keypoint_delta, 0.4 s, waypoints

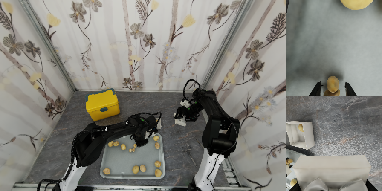R 252 687 432, -43 90 2, 90 43 -1, 72. L -14 777 309, -1 100 -1, 44 -1 -90, 32. Camera 803, 1 73 68, 100 -1 0

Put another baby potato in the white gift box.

R500500500504502500496498500 L501509502496499507503499491
